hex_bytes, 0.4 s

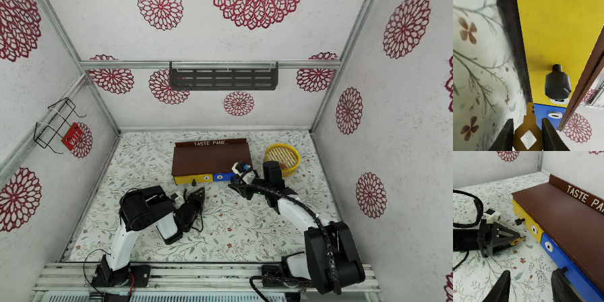R 22 726 446, -81 41 43, 47 0 88, 41. L -120 859 471, 30 23 93, 10 -97 21, 30. Camera 894, -1 77 64, 100 1 0

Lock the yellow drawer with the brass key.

8008008008008008008C37FC8038068018007F9CB3
